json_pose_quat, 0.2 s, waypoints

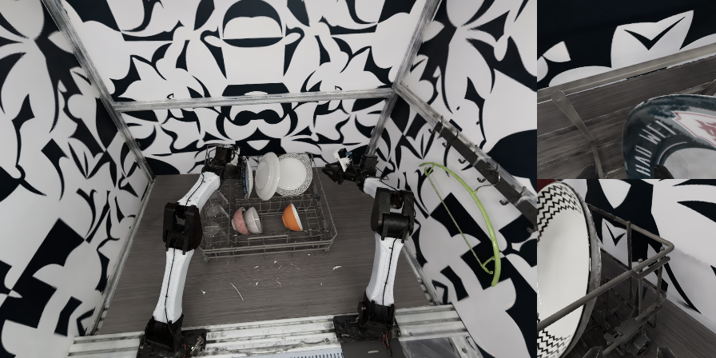R 587 -302 150, 62 75 -23, 76 -65 -4, 27. L 637 101 124, 70 -30 -65, -33 -94 8, 30. Camera -125 10 862, 68 -5 -73, -8 -100 -1
{"right": {"position": [0.587, -0.302, 0.150], "rotation": [0.273, -0.717, -0.320, -0.556], "gripper": 0.027}, "left": {"position": [0.637, 0.101, 0.124], "rotation": [0.105, 0.899, -0.135, 0.403], "gripper": 0.030}}

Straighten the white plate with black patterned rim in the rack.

{"right": {"position": [0.587, -0.302, 0.149], "rotation": [0.274, -0.717, -0.320, -0.556], "gripper": 0.026}, "left": {"position": [0.636, 0.102, 0.120], "rotation": [0.103, 0.901, -0.136, 0.400]}}
